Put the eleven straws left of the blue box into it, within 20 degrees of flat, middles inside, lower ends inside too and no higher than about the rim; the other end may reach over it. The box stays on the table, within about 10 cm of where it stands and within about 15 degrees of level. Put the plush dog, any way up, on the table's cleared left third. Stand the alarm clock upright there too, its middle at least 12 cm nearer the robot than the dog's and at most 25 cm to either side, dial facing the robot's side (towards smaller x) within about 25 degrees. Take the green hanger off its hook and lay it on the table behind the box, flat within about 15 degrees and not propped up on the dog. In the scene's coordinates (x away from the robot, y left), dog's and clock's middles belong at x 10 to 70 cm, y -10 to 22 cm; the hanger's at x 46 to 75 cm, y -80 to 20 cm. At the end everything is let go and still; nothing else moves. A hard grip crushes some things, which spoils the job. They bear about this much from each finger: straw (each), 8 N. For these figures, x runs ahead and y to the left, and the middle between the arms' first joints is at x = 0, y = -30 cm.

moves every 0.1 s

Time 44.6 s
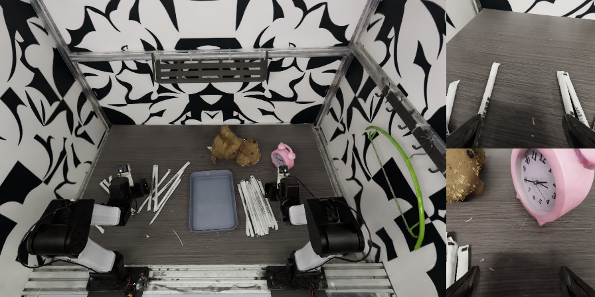C551 R556719376503559581600496499084 L399715379483549586598500520084

L501495500492501499500
L501490500485501498500
L506482504472502495500
L510480504462503493500
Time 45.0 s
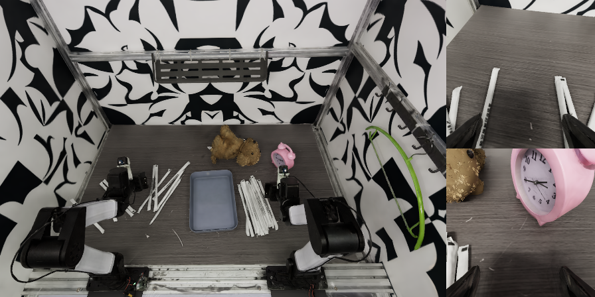C551 R556719376503559581600496499084 L399710381484556581598501519084

L516496498450504492471
L520514486441504491471
L525532477434504491484
L531533472433504490500
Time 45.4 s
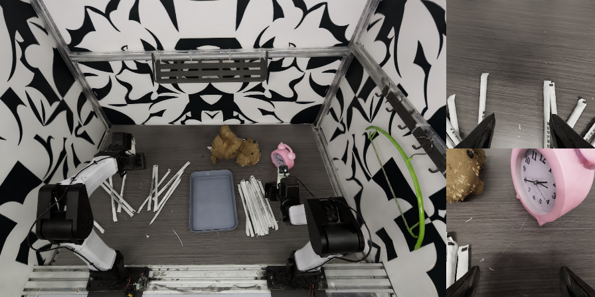C551 R556719376503559581600496499084 L404703393491588547599502515056

L536529475442503491500
L539526478450502492500
L530535474464500495500
L521543473475499497500
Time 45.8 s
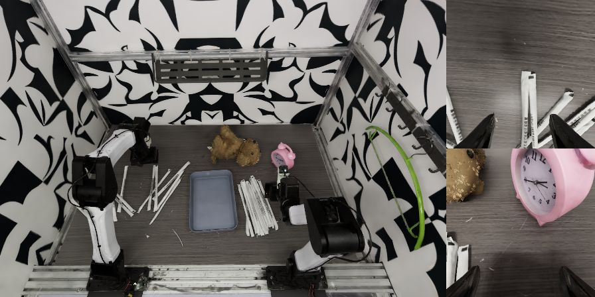C551 R556719376503559581600496499084 L414712395498599510599501510056

L510540472484498499500
L504534481490498499500
L503526489494499499500
L504522493496499499500
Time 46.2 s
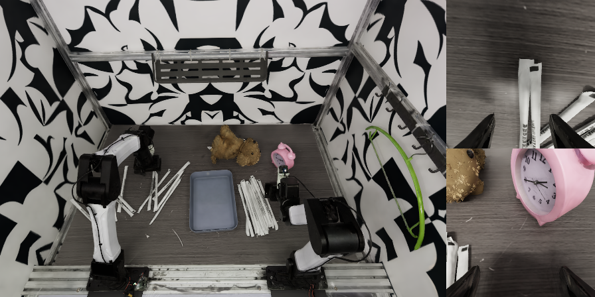C551 R556719376503559581600496499084 L415721390499600502599501511056

L503519495497499499500
L503519493496499499500
L503516493496499500500
L503513492495499500500
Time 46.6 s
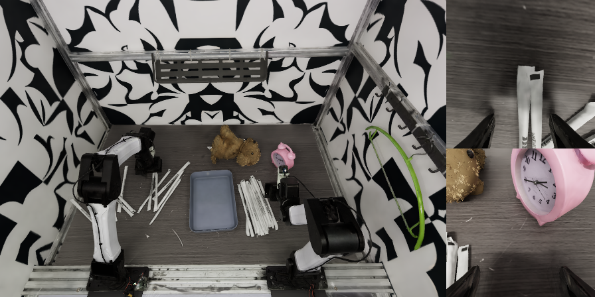C551 R556719376503559581600496499084 L415724391499600503599501511056

L503510492495499500500
L503508491495500500500
L503508491495500500500
L503507491495500500500
L502507491496500500500
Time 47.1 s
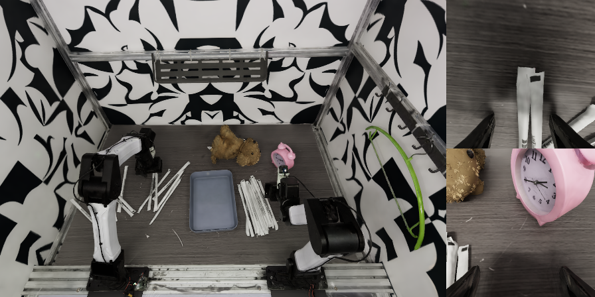C551 R556719376503559581600496499084 L415724391499600503599501511056

L502507492496500500500
L502507492496500500500
L502506492496500500460
L502506492496500500460
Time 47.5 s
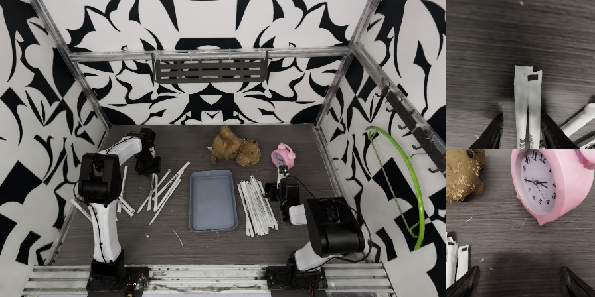C551 R556719376503559581600496499084 L416724390499600502599500512027

L500506493496500500477
L498506494
L497506494
L497506495
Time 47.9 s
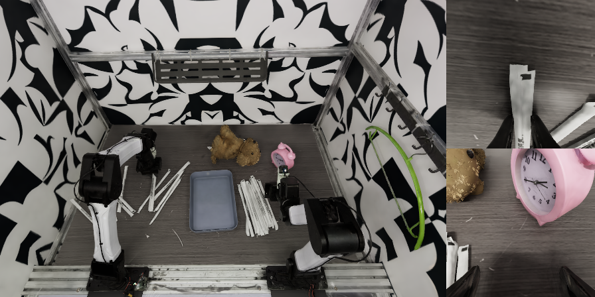C551 R556719376503559581600496499084 L416725390500600502599500511015

L497506494
L497506495
L497506495
L497506495
L497506495
L497506494
L497506495
L497492495
L497479494
L504455493
L510432497500501500500
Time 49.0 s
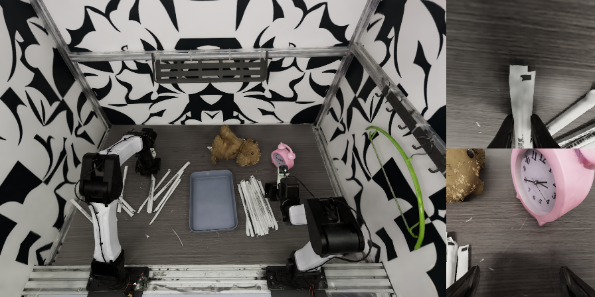C551 R556719376503559581600496499084 L416723387499600496599502511015

L535434497504501500500
L555445490505501500500
L569462480503500500500
L573469482505499499500
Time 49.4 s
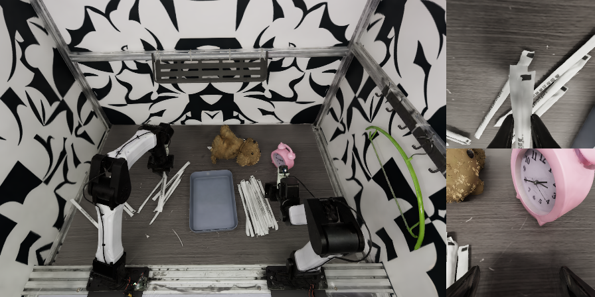C551 R556719376503559581600496499084 L436712382497600493600503505015

L572470489507497498500
L571473492508495498500
L572477494507495498500
L573484491505495498500
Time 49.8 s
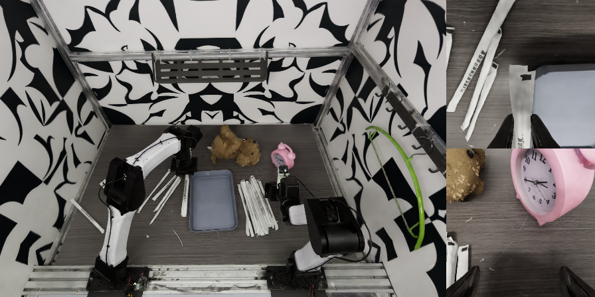C551 R556719376503559581600496499084 L461708377497600497600503503015

L565490490503495498500
L558491490503494498500
L542497495503494498500
L531504498503494498500
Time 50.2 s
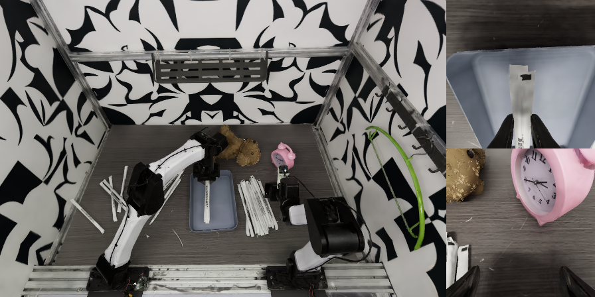C551 R556719376503559581600496499084 L481712371497600497600503503015

L516513502503495498500
L509518507504496497500
L505517510505497496500
L506514512506498496500
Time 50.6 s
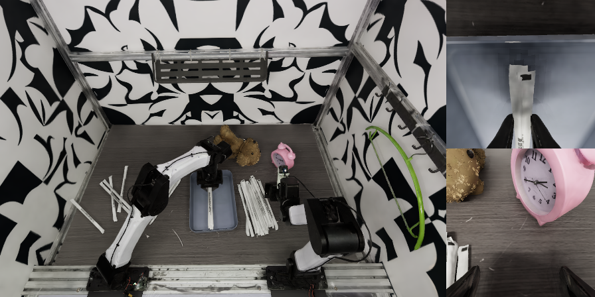C551 R556719376503559581600496499084 L482721369494600494600506506015

L508503514506498495500
L508496514506499495500
L506492512506499495500
L505490511505499496500
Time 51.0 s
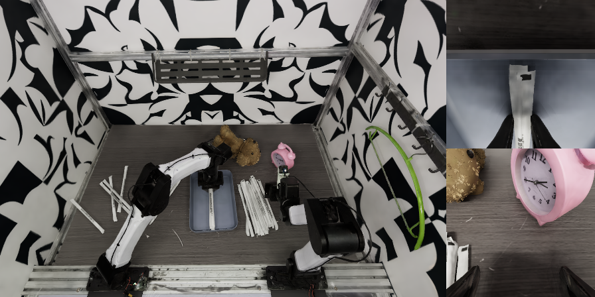C551 R556719376503559581600496499084 L482723370496600495600505507015

L504489510505499496500
L504488509505499496500
L504488509505499496500
L504488509504499497500
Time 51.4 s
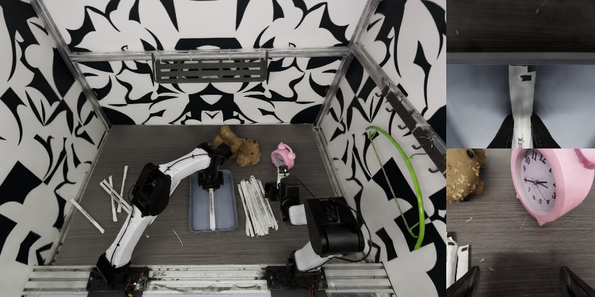C551 R556719376503559581600496499084 L483724371497600497600504507015

L503489507504499497500
L501489504503500498500
L501489503
L500491501
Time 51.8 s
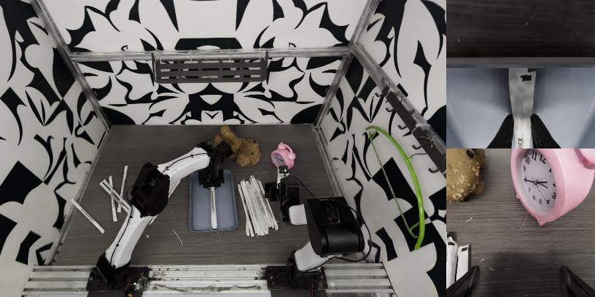C551 R556719376503559581600496499084 L484721372499600500600501507015

L498496500
L498501499
L498502499
L498502498
L498502498
L498502499
L498502499
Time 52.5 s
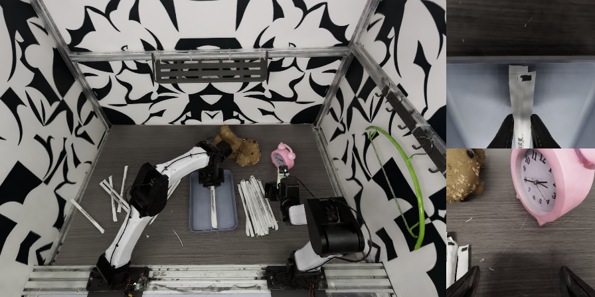C551 R556719376503559581600496499084 L484720372500600500600500507015

L498502499
L499502499
L499502500
L500502500
L500502500
L500502500
L500502500499500501512
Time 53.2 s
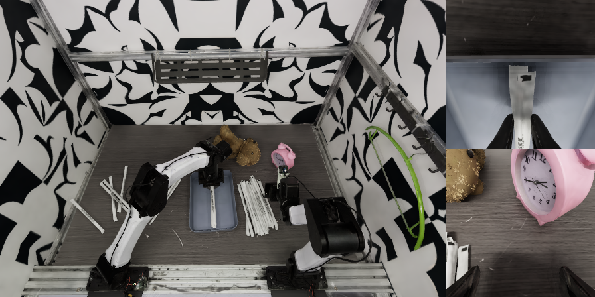C551 R556719376503559581600496499084 L484720372499600500600501507017

L500502500499500500512
L500487500499500500508
L500473501
L481461496500490500525
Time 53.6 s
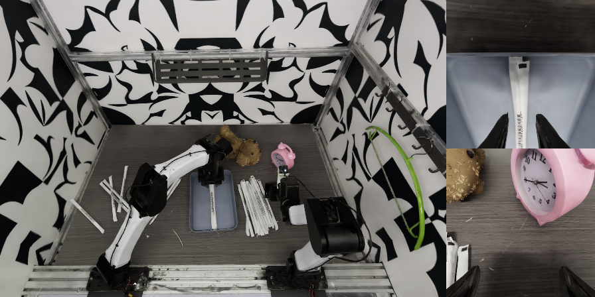C551 R556719376503559581600496499084 L484716372500600500600500508033

L460458489499480500525
L434470480498472501513
L423475480500469500500
L422485481503469498500
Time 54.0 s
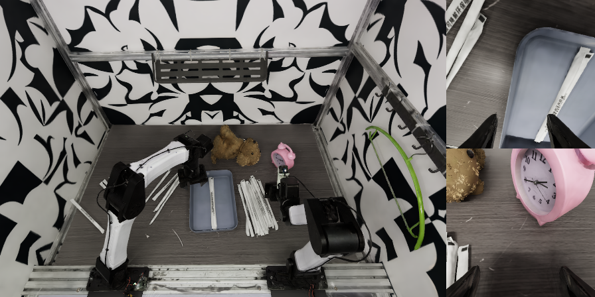C551 R556719376503559581600496499084 L463708365496600495595505531051

L427493486504470498500
L430498488505471498500
L431499489505471498500
L429498488506472498500
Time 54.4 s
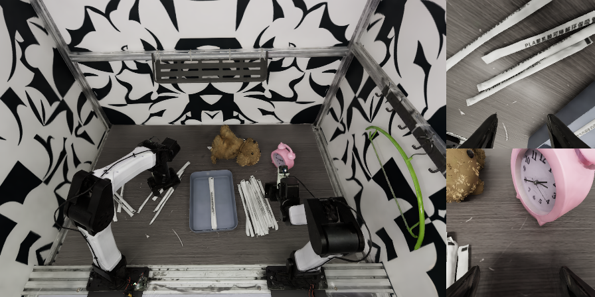C551 R556719376503559581600496499084 L437707359497600495581505559051

L428498487505472499500
L427498486505480499500
L426499485504488499500
L432512485503496500500
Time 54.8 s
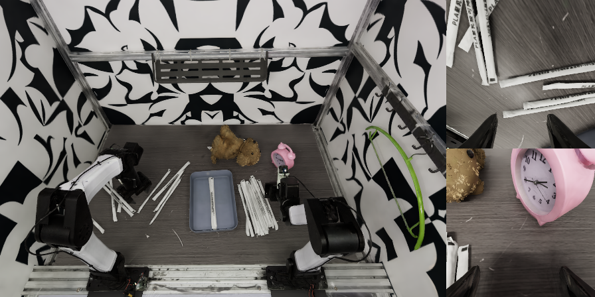C551 R556719376503559581600496499084 L411707353499600497562503578051

L438523487503502500500
L463537493503506500500
L483544500504507500500
L497538508505507500500
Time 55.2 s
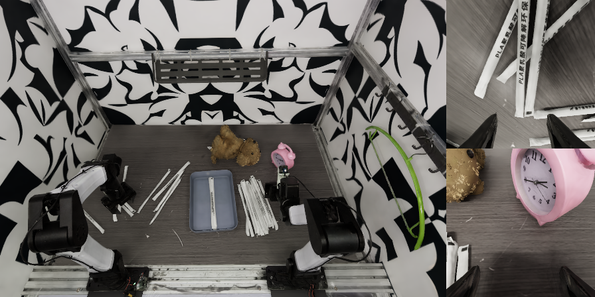C551 R556719376503559581600496499084 L398717348499600495562504578051

L500532511505504500500
L500523512505503500500
L500518509504502500500
L501512507503501500500
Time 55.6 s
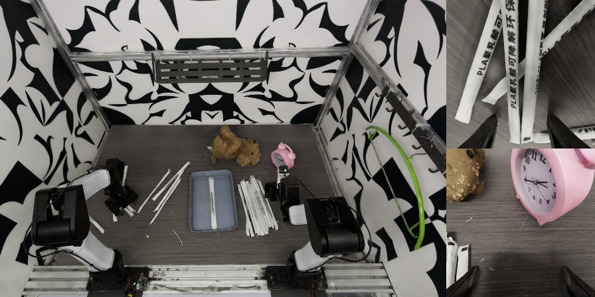C551 R556719376503559581600496499084 L398724349499600497564503577051

L501509504
L501506502
L501505500
L502505500
L502505500
L501505500
L502505499
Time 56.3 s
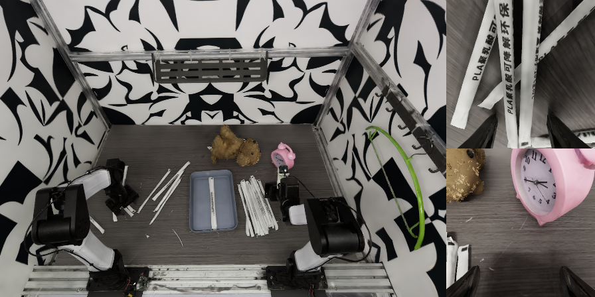C551 R556719376503559581600496499084 L397724350499600499564502577051

L502505499500500499463
L502505499500500499463
L501505496499500499480
L502505496
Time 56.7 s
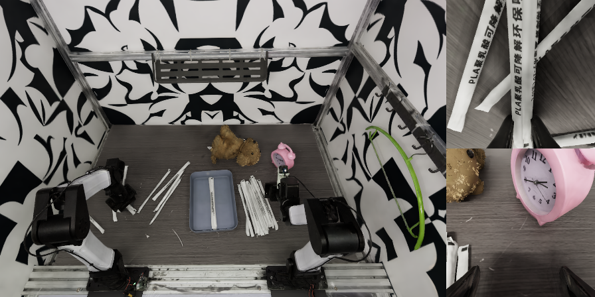C551 R556719376503559581600496499084 L397725351499600501564500577015

L501505496
L502505496
L502505496
L502505496
L502505496
L502505496
L502491496
L502477496
L509455494498507499500
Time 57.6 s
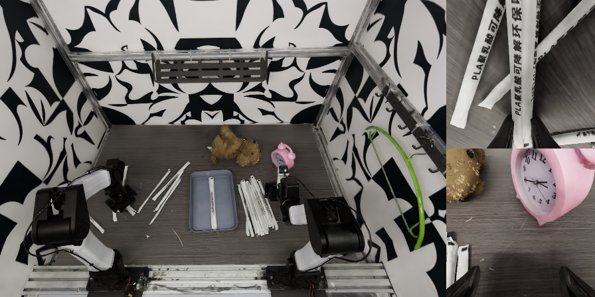C551 R556719376503559581600496499084 L398723350499600498565502576015

L516432497500514499500
L540438496502522500500
L560455487500526500500
L574480476496526500500
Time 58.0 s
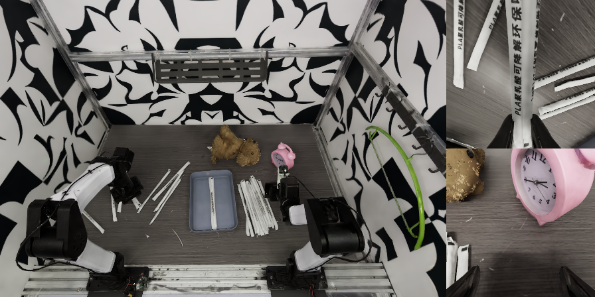C551 R556719376503559581600496499084 L412708350499600502582500558015

L575490476495523500500
L573491483498519500500
L574491487500518499500
L575492490501517499500
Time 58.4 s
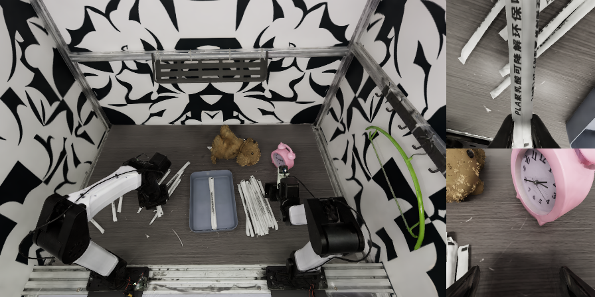C551 R556719376503559581600496499084 L434707343498600499594502534015

L576493490501517499500
L576493491501516499500
L577493491501516499500
L571494491500509499500
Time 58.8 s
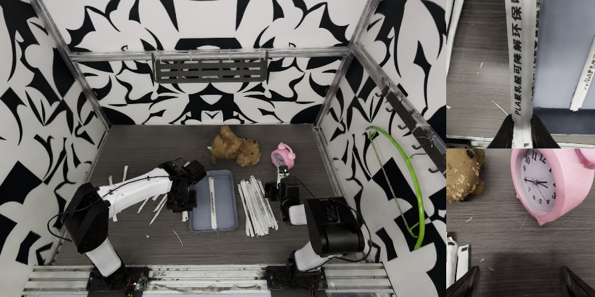C551 R556719376503559581600496499084 L460707339498600500600502509015

L565496491
L548504492499497500500
L536512493499495500500
L520522495499494500500
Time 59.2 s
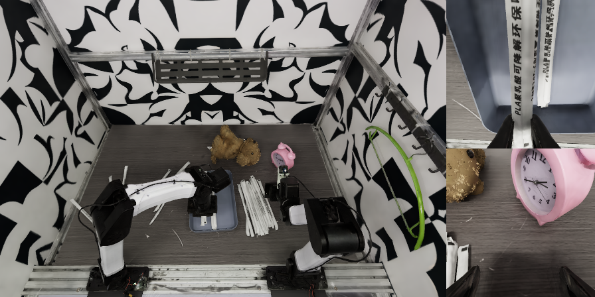C551 R556719376503559581600496499084 L478711336497600499600503504015

L515527499500495498500
L511525502501496497500
L507524501500497498500
L507515501500498498500
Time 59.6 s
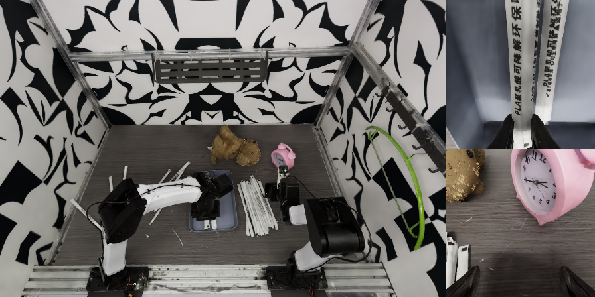C551 R556719376503559581600496499084 L480720336497600500600503506015

L506507501500498498500
L505501500
L504499499
L503499498
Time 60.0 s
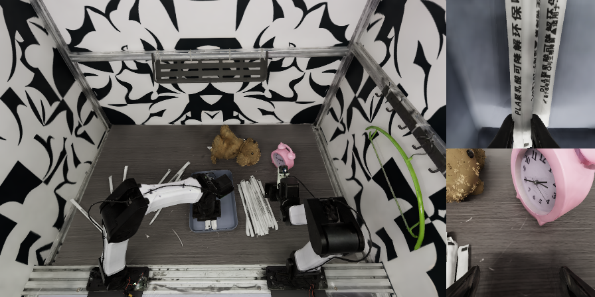C551 R556719376503559581600496499084 L481721337498600500600502506015

L502499498
L502499498
L502499499
L502499499
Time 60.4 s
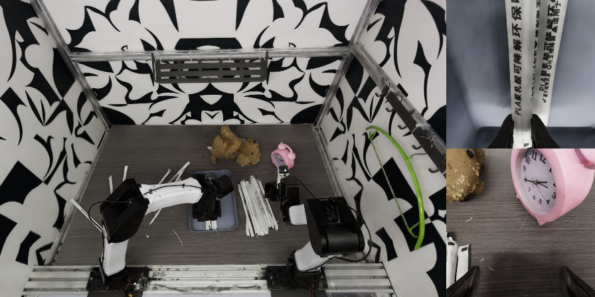C551 R556719376503559581600496499084 L481721336498600500600502508015

hold
hold
hold
hold
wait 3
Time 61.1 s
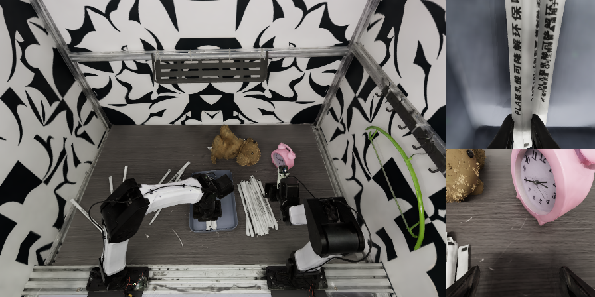C551 R556719376503559581600496499084 L482721336499600500600501508015

hold
hold
hold
L499500500501500500513
L500500500501500500513
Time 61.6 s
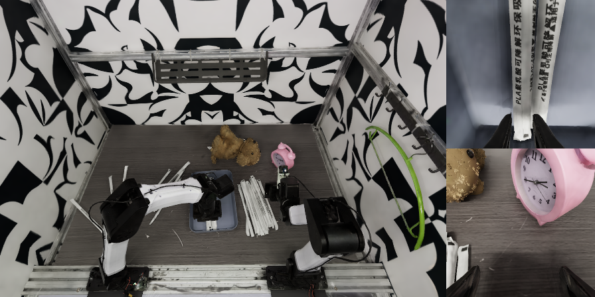C551 R556719376503559581600496499084 L482720336498600499600502508020

L499485501501500500507
L498470501
L479457513501511500523
L459450523501522499523
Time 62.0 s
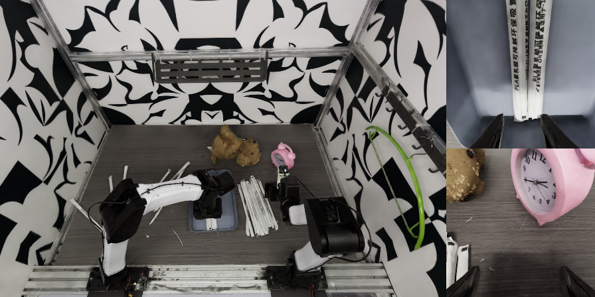C551 R556719376503559581600496499084 L481715337498600499600502503043

L435461533501529499513
L423474539501532500500
L420489537500535501500
L421499534499538502500
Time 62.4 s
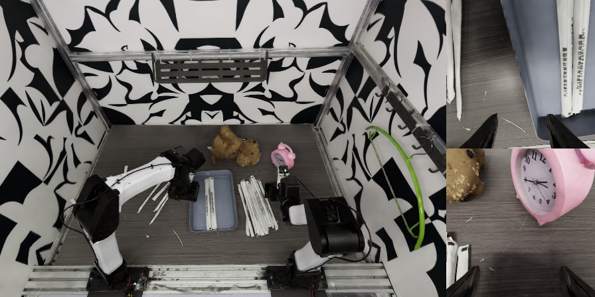C551 R556719376503559581600496499084 L457707352499600499598500482050

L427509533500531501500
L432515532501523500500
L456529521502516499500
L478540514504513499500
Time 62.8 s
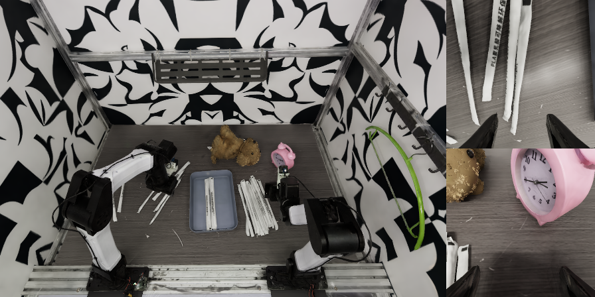C551 R556719376503559581600496499084 L436712360498600497594501467050

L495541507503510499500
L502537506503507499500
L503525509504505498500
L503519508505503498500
